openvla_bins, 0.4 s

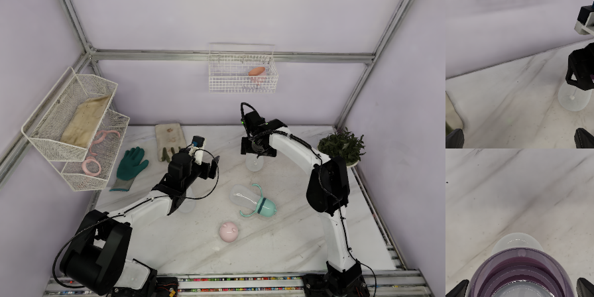R 146 9 979, 8 23 97, 99 7 -10, 89. L -62 22 855, 39 -48 79, 91 33 -25, 93. Camera 870, 2 -65 -76

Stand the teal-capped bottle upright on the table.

127 124 109 128 128 128 248 138 135 129 125 119 145 255
